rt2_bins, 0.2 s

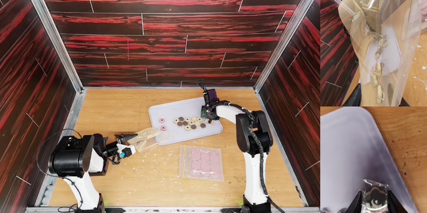R 518 -225 19, 48 -11 -87, -21 -98 1, 34. L 310 164 107, 47 -88 -10, -61 -24 -76, 36. Camera -126 52 899, 63 0 -78, 0 -100 0

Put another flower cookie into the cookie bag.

0 128 128 128 129 127 128 175 128 128 128 128 128 128 163
